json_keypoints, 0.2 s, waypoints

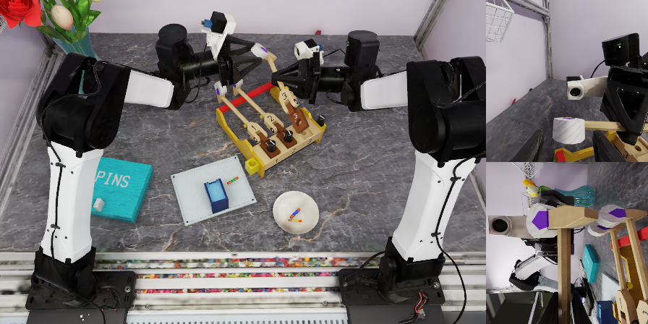R 420 -91 165, 9 99 -7, 0 -7 -100, 10. L 485 -36 179, 26 -96 3, -96 -26 3, 47. Camera -120 2 709, 51 -2 -86, -1 -100 1
{"right": {"points": [409.0, -210.1, 173.3, 419.5, -89.8, 179.8, 419.6, -91.9, 150.2]}, "left": {"points": [453.1, 79.4, 175.8, 452.2, -45.2, 179.8, 517.1, -27.5, 178.0]}}

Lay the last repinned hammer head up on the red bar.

{"right": {"points": [410.0, -210.1, 171.5, 419.6, -90.1, 173.0, 419.5, -91.5, 153.0]}, "left": {"points": [458.6, 63.9, 180.3, 457.2, -60.7, 184.6, 522.4, -43.1, 184.2]}}
